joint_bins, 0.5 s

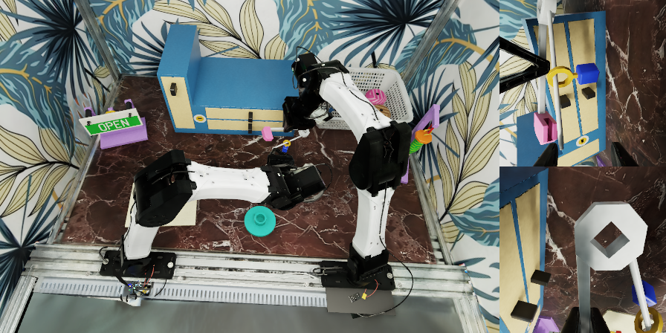R joints 22 118 113 -73 -15 96, 395 -98 152, 7 32 -95, -95 -27 -16, 7. L joints -71 114 83 -31 -63 36, 288 -63 144, 91 9 -41, -42 6 -91, 39. Camera -173 6 848, 52 0 -86, 4 -100 2

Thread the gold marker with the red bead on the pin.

128 128 128 128 128 128 0 126 112 115 77 133 49 113
